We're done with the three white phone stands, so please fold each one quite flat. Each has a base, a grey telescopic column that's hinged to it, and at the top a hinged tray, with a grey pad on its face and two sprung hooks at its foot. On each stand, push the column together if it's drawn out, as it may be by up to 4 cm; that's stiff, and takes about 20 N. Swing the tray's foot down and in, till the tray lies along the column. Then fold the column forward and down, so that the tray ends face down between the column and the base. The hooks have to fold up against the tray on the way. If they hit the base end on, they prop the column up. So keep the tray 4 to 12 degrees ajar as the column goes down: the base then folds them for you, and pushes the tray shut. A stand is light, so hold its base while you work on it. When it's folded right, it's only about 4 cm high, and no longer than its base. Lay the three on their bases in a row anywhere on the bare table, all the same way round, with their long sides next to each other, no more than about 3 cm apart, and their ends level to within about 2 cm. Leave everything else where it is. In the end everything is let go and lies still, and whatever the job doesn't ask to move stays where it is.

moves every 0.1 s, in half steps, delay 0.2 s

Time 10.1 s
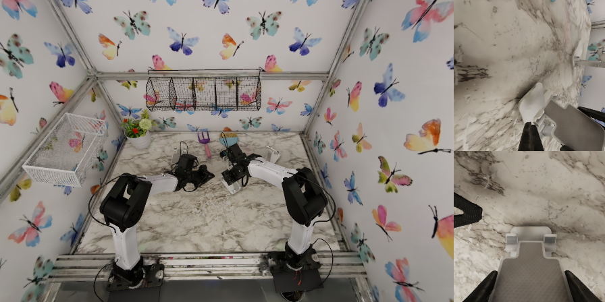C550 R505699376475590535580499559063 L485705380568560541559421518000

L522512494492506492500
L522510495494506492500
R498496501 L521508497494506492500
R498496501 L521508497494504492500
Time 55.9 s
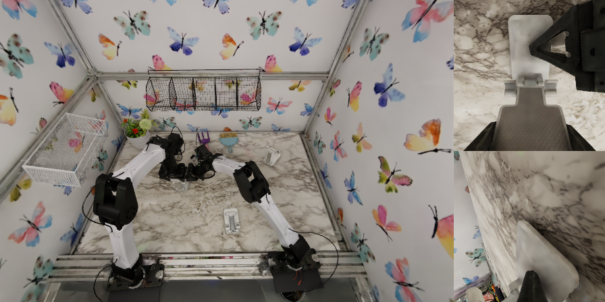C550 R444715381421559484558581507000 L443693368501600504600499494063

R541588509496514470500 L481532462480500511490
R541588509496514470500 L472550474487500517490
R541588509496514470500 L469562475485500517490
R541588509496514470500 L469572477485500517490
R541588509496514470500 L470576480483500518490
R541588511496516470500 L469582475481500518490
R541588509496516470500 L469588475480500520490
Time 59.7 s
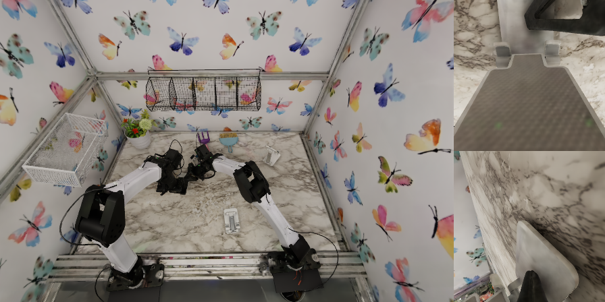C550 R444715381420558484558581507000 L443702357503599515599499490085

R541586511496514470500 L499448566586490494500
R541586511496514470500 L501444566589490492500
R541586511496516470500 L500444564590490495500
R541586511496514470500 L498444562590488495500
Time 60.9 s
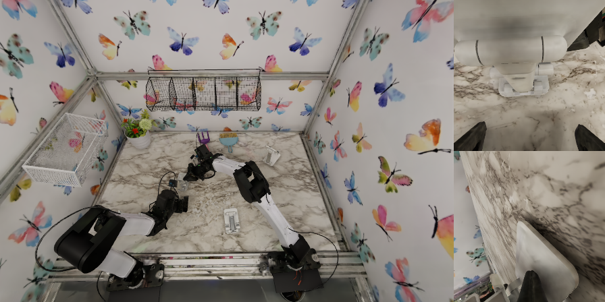C550 R444715381420558484558581507000 L444713358511560579599500486085

R541586511496514470500 L490412553560484491500
R541586511496514470500 L487418542552484493500
R541586511496516470500 L485420533543484493500
R541586511496514470500 L483422526537484493500
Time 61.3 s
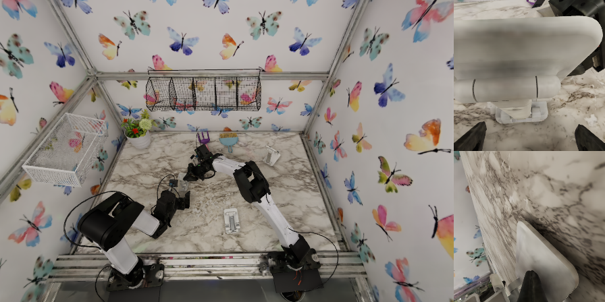C550 R444715381420558484558581507000 L445711364513546588599499486085

R541586511496514470500 L482432522530484496500
R541586511496514468500 L481442518526484496500
R541586511496514470500 L479444517525484498500
R541586511496514470500 L481448516523486498500
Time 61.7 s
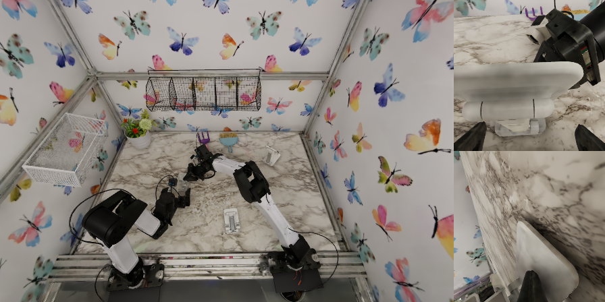C550 R444715381420558484558581507000 L446708365513540591599498487085

R541586511496514470500 L486456513519490497500
R541586511496514470500 L492464508516492496500
R541586511496514470500 L495476505509496496500
R541586511496514470500 L497488503
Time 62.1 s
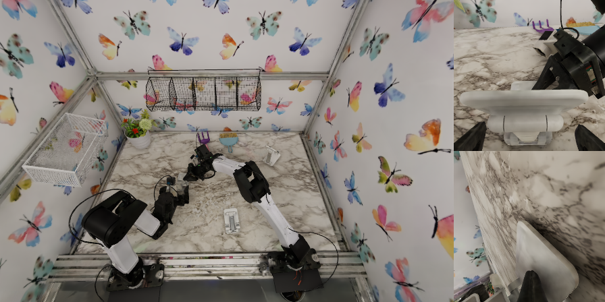C550 R444715381420558484558581507000 L444703367509533594600499491085

R541586511496514470500
R541586511496514470500 L500504500
R541586511496514470500 L502506499
R541586511496514470500 L502506499
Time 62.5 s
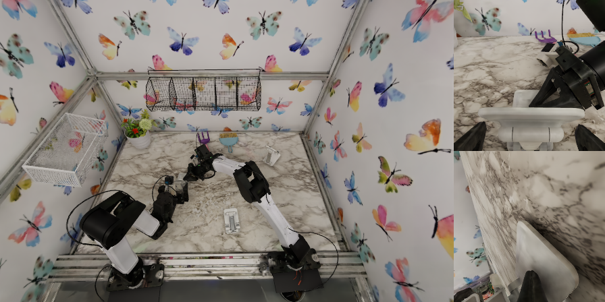C550 R444715381420558484558581507000 L443701368507529595600498493085

R541586511496514470500 L502506499
R541586511496514470500 L500506500
R541586511496514470500 L502504499
R541586511496516470500 L502504499
R541586511496514470500 L502504499
R541586511496514470500 L500504500
R541586511496514468500
R541586511496514470500
R541586511496514470500
R541586511496514470500
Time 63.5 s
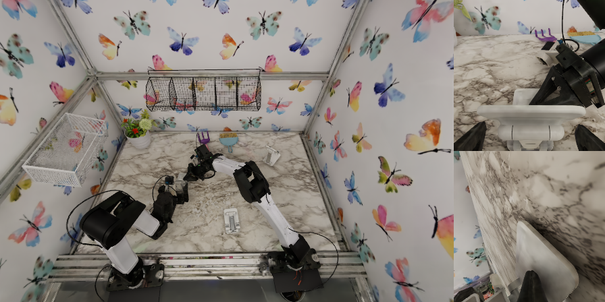C550 R444715381420558484558581507000 L443701367507530595600499493085

R541586511496514470500
R541586511496514470500 L499498498
R541586511496514470500 L497498495502502501500
R541586511496514470500 L497498495
R541586511496514470500 L497498495
R541586511496514470500 L498494499
R541586511496514470500 L498492501
R541586511496514470500 L496492501
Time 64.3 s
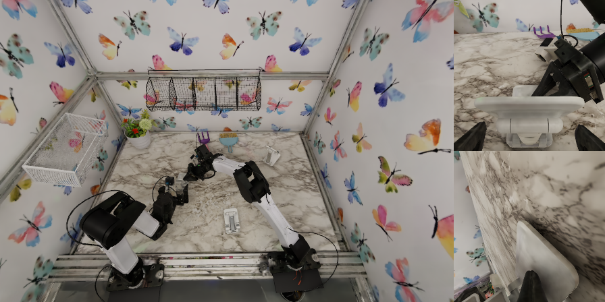C550 R444715381420558484558581507000 L443702367509531595600499491085

R541586511496514470500 L498492501
R541586511496514470500 L496494501
R541586511496514470500 L498496501
R541586511496514470500 L498498501
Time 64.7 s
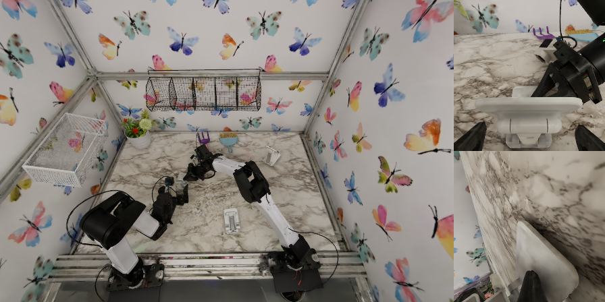C550 R444715381420558484558581507000 L443702367509530595600498491085

R541586511496514470500
R541586511496514470500
R541586511496514470500
R541586511496514470500
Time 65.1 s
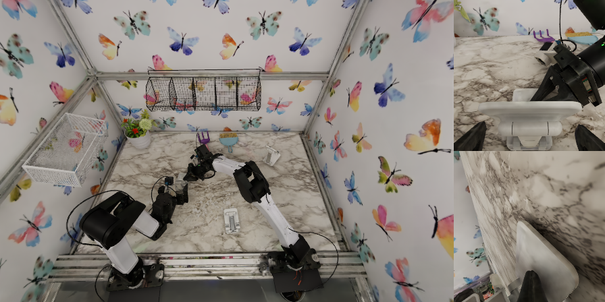C550 R444715381420558484558581507000 L443701367509529595600498491085

R541586511496514470500 L498502499500500500460
R541586511496514470500 L498502499500500500460
R541586511496514470500 L500502500500500500460
R541586511496514470500 L500504500498500499470
R541586511496514470500 L500504500498500501480
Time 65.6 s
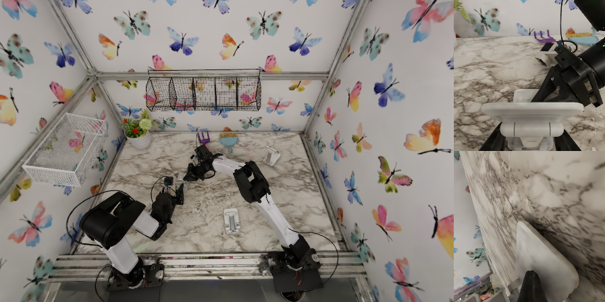C550 R444715381420558484558581507000 L443700367509528596600498492041

R541586511496514470500 L500504500498500501494
R541586511496514470500 L501504498498500501495
R541586511496514470500 L501504498498500501495
R541586511496514470500 L500504500498500499495
R541586511496514470500 L501504498498500499505
R541586511496514470500 L501504498
R541586511496514470500 L500504500
R541586511496514470500 L500504500
R541586511496514470500 L501504498
R541586511496514470500
R541586511496516470500 L500504500
R541586511496514470500
R541586511496514470500 L500504500
R541586511496514468500
R541586511496514470500
R541586511496514470500
R541586511496514470500
R541586511496514470500
R541586511496514470500
R541586511496514470500
R541586511496514470500
R541586511496514470500
R541586511496514470500 L501500511483498502500
R541586511496514470500 L500498523466498503500
R541586511496514470500 L499504527453498504500
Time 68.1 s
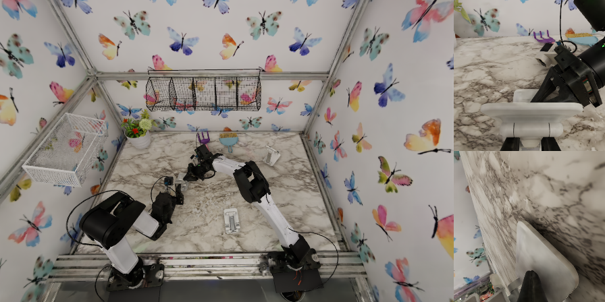C550 R444715381420558484558581507000 L443700367509529595600498491021

R541586511496514470500 L499510527447500505500
R541586511496514470500 L500516523447500505500
R541586511496514470500 L499522518445502504500
R531562508498512477500 L499526512445502504500
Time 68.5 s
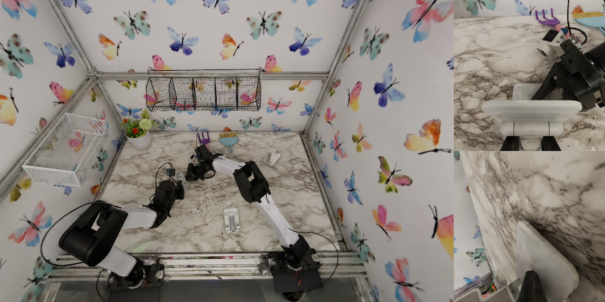C550 R444715381420558484558581507000 L443701371507550587600499493021

R521540508498508485500 L498530508445502506500
R513516506500504492500 L497536503445502506500
R505496503501502498500 L496542501443502506500
R529478508 L495544495449502505500
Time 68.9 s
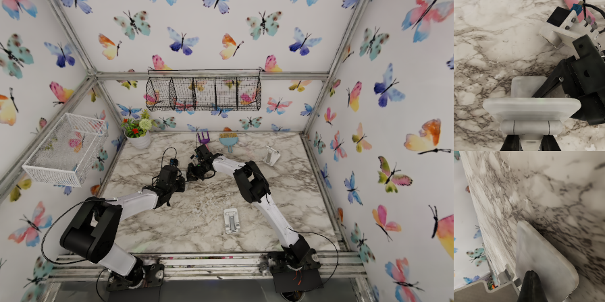C550 R444715381420558484558581507000 L444702375506571570600499493021

R552462514 L495546488453502504500
R576446518 L494546484457502505500
R571442521 L492546481464502505500
R575440530506508493500 L492550477462502504500
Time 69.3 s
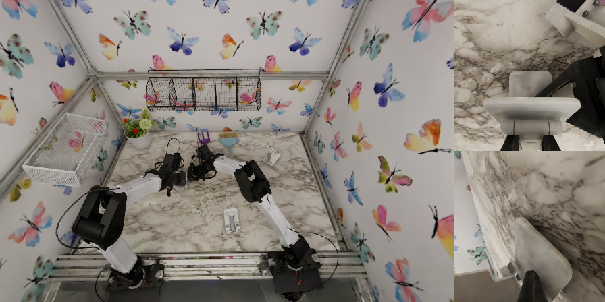C550 R447715381420558483558581506000 L444704377504585553600499494021

R574436534513512491500 L492554475459502506500
R573428536517514490500 L491558473455502507500
R577418545524518488500 L491562471450502508500
R577418553527520484500 L490568468448502507500
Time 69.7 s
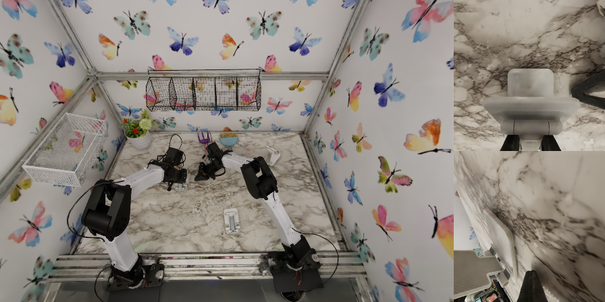C550 R461717383425564483565576498000 L444705379503591541600499494021

R577428552527522482500 L490570466448502507500
R578424543526524480500 L490574466447502507500
R580418534525524478500 L490578466444502508500
R577408531524524479500 L491580464444502508500
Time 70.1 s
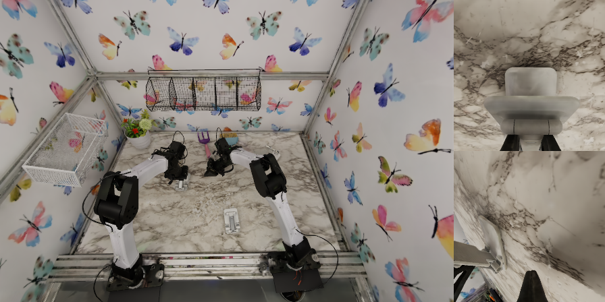C550 R473713388431572494572569494000 L444707380502597526600499494021

R575396528524526479500 L489584462447502507500
R579394523524526479500 L488584460448502507500
R580396517521528477500 L490584460449502505500
R558414515517522484500 L490576458457502505500
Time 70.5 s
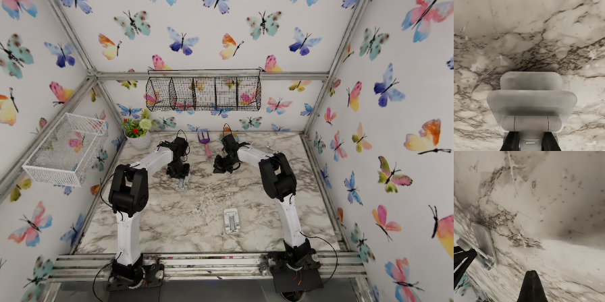C550 R485707389441580505580559489000 L444711382500600509600500494021

R560418516517522482500 L488576451464502505500
R569418512516524479500 L487580447467502506500
R582410509516526477500 L486588445465502505500
R565412511517522484500 L486588445465502505500
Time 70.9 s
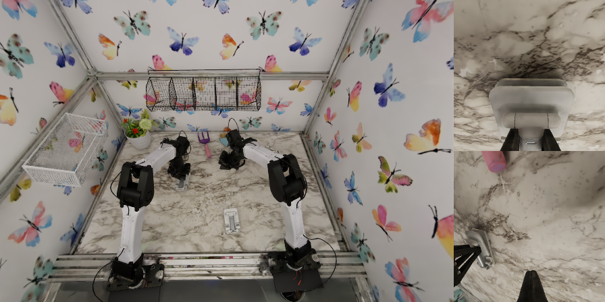C550 R494700390451586513584551483000 L444714382500600500600500494021

R568410510517522484500 L486588445467502506500
R570412508516524479500 L486588445467502506500
R581406507517526475500 L486588445467502506500
R565408511517522482500 L486588445467502506500
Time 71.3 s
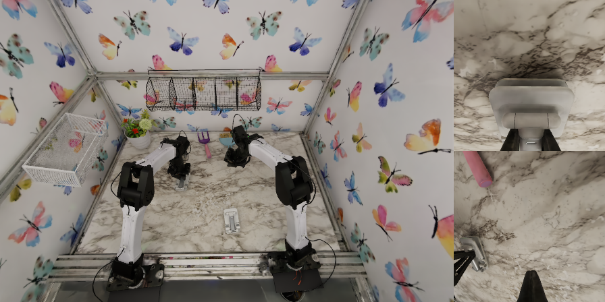C550 R503694390461590519588542477000 L444714382500600499600500494021

R581390515520526478500 L490554460478502505500
R601378516522530473500 L495518478487502501500
R614384524523532469500 L496518476487502501500
R617394529523532467500 L494520476487502501500
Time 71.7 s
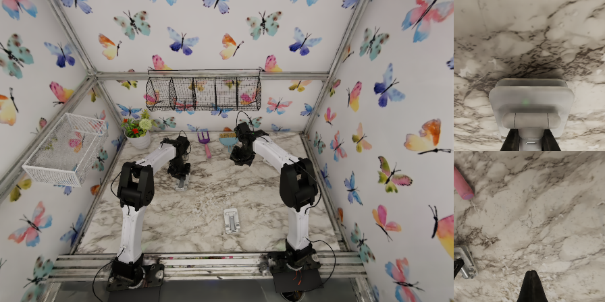C550 R513689389475594522590531468000 L444714382500600499600500494021

R608412529521530468500 L494520476487502501500
R603432533516528469500 L494520476487502501500
R601442539516528469500 L494520476487502501500
R597454546514526469500 L494522476487502501500
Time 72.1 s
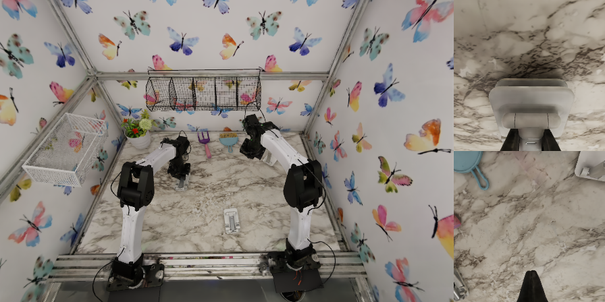C550 R529680393493596529588519457000 L444714382500600499600500494021

R577470537511520474500 L494522476487502501500
R568474532511518476500 L494520476487502501500
R559468528512516478500 L494520476487502501500
R556462531513514481500 L494520476487502501500
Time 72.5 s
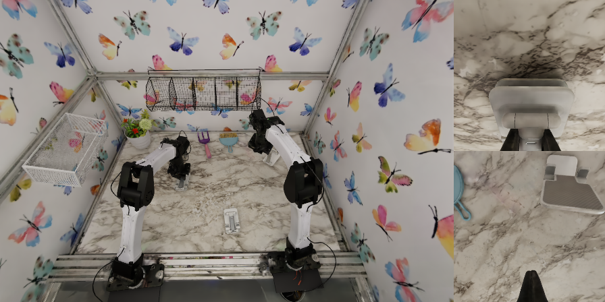C550 R541678399508595530585509449000 L444714382500600499600500494021

R552460530515514483500 L494520476487502501500
R547464527512512485500 L494520476487502501500
R539464523512510487500 L496520476487502501500
R536464522514510487500 L496520476487502501500
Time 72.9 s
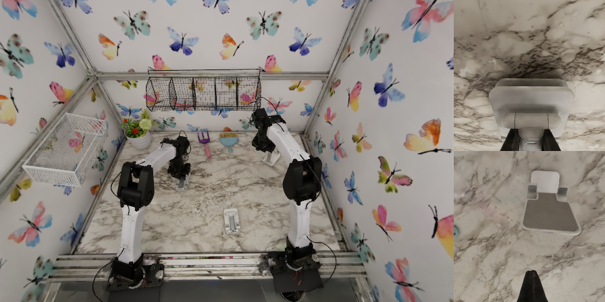C550 R547678402516594530583503445000 L444714382500600499600500494021

R534464519513508489500 L496520476487502501500
R534464519513510489500 L496520476487502501500
R534464521513510489500 L496520476487502501500
R528464520513508491500 L496520476487502501500
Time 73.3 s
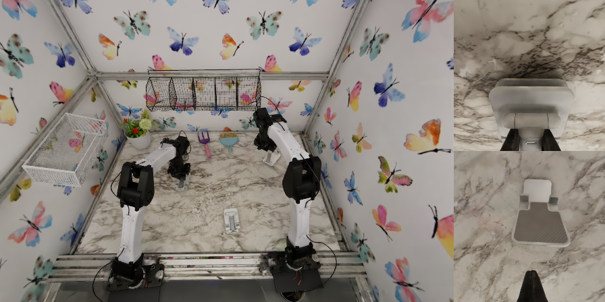C550 R550678403520593530582500443000 L444714382500600499600500494021

R521464516512506493500 L496520476487502501500
R517462513512506493500 L494520476487502501500
R515462512512504493500 L494520476487502501500
R515464512512504495500 L496520476487502501500
